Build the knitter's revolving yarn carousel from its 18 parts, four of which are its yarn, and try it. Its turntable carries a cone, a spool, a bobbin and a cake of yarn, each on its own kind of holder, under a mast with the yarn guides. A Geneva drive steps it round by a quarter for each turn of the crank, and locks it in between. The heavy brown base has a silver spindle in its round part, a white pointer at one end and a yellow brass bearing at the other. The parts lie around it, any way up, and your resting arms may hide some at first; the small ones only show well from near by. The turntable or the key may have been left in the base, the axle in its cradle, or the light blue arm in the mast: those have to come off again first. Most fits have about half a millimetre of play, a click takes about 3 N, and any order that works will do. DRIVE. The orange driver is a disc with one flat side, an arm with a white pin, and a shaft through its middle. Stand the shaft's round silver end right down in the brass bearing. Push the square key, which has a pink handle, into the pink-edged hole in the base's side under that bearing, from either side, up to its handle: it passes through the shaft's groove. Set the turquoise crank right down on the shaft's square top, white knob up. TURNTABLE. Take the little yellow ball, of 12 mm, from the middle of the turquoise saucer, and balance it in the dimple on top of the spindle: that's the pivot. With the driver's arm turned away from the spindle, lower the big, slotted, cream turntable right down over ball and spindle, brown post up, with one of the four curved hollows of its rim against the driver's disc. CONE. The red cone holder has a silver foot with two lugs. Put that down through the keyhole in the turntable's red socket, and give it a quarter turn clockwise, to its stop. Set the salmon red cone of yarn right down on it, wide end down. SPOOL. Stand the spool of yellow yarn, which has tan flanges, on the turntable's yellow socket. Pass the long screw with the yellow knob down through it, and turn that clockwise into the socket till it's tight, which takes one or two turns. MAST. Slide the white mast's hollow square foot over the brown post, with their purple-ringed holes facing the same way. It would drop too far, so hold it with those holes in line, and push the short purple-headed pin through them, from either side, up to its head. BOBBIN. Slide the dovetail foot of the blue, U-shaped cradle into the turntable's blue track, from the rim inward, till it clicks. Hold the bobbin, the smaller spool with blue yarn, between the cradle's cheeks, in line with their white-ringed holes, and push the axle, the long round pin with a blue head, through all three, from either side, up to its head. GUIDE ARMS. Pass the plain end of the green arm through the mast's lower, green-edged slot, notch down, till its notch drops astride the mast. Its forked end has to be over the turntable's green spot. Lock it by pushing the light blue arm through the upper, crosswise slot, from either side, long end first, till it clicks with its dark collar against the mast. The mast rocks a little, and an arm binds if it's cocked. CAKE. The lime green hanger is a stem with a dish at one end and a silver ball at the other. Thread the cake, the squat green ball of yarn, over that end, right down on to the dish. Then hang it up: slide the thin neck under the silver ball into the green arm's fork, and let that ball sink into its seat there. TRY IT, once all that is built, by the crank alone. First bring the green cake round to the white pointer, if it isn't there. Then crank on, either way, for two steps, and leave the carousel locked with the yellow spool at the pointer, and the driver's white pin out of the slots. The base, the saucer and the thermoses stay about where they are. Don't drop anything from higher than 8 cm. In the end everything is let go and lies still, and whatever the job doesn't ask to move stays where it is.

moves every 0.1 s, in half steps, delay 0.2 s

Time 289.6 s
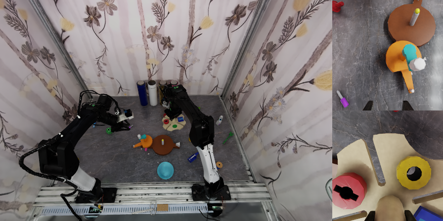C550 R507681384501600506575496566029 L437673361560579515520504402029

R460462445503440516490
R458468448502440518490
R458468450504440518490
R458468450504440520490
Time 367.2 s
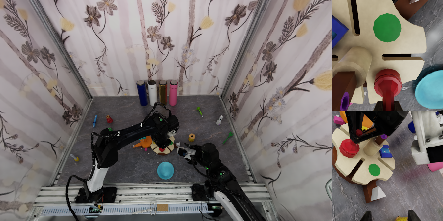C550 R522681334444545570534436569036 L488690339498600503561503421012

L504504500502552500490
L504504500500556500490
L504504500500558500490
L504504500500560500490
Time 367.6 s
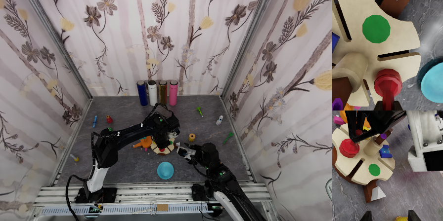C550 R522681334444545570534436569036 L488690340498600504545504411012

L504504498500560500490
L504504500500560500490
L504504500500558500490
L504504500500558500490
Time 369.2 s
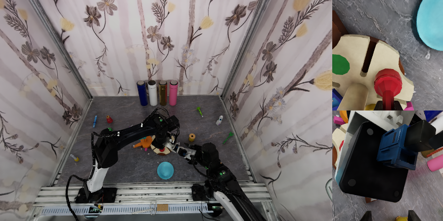C550 R522681334444545570534436569036 L487690343502600506445506417012

L504504502496538500490
L504504502496528500490
L504504502496524500490
L504504502496520500490
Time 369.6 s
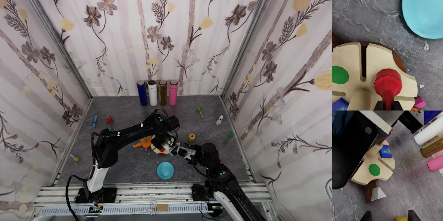C550 R522681334444545570534436569036 L487690344502600506428506431012

L504504502496518500490
L504504502494518500490
L504504502494518500490
L504504502494516500490
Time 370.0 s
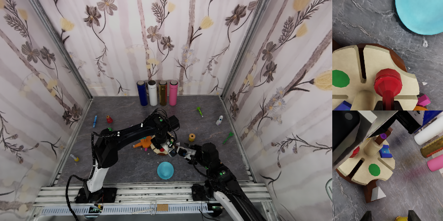C550 R522681334444545570534436569036 L487690345503600506422506438012

L504504502496514500490
L506504502496512500490
L506504502496508498490
L500500500500500500490
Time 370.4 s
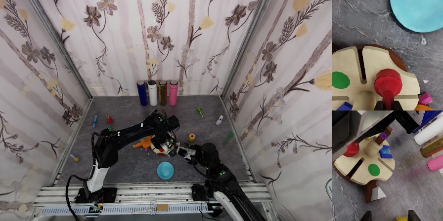C550 R522681334444545570534436569036 L487690345502600506419505442012

hold
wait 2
R513516489491498489528 L500502498498500500514
R526534480484498479528 L500502498498500500506
R549536466472498470516
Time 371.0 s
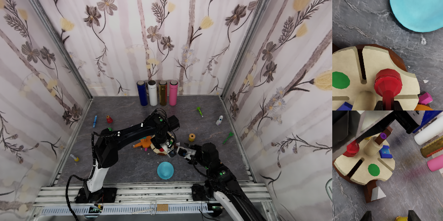C550 R522682334444545569534436569042 L487690345503600506419506442012

R566526459467500465500 L489504489494500505500
R573512444460500469500 L484502499496502504500
R566510425456496472500 L475500508496504504500
R542514429463492481500 L475500508496504504500
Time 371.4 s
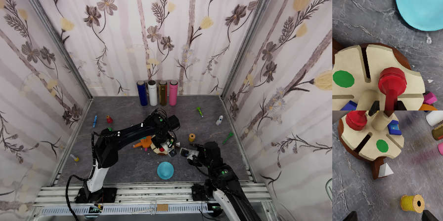C550 R530685332454560565529441575064 L488690346504600508419508442018

R530502430461492487500 L457492529494502505500
R527488436460496493500 L442484541493500507500
R524480452468500495500 L445484536493500507500
R519474484472500498500 L443472533493498507500
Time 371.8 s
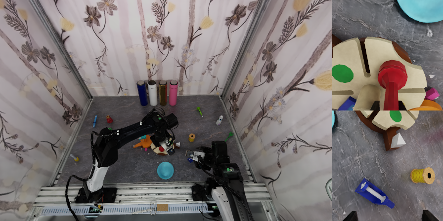C550 R539685325464575555526451583064 L486689349504600508418508444018

R511474507472498500500 L444462525491496507500
R515464531472504500500 L440450527491492507500
R513470555474506498500 L429450530492484505500
R512480567478504496500 L424458526492480505500
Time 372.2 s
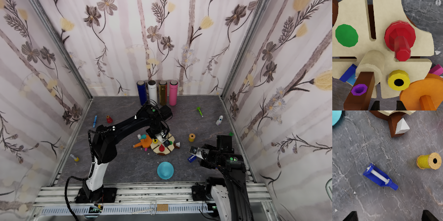C550 R544681325468584544528464589064 L480684359506599510420511442018

R512492575476506494500 L424464522492478505500
R509494561484504495500 L441468507492484503500
R507500565488504495500 L441464509496480502500
R506506567488504495500 L433462508498476500500
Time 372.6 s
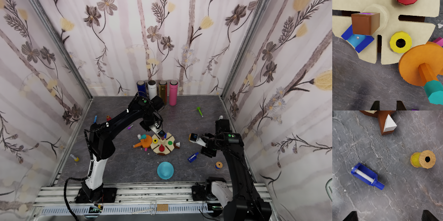C550 R545679336470590531529477593064 L471678368506599513426513434018

R503512581484504495500 L422454516500472498500
R503512564488504495500 L435452509500476498500
R501520558490504495500 L431446504502474496500
R499526558490504495500 L430444502502472494500
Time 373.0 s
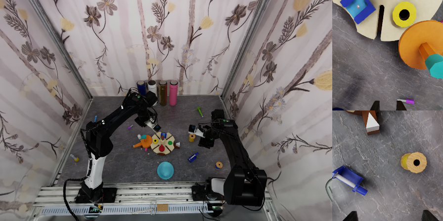C550 R546682347472593523530485594064 L462676373506599514434515426018

R496536572486502495500 L419438505504468494500
R496530554488502495500 L432448496502474496500
R494538544490502495500 L430452492500474496500
R491546535490502495500 L429456490500472496500
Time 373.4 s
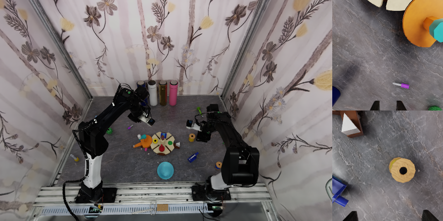C550 R545687357474595517530491595064 L452671378506598519444519419018

R489562541486500495500 L416452491500468496500
R491548531490500497500 L431458486500474496500
R497522518 L431458482500474496500
R501498506 L430458478500472496500
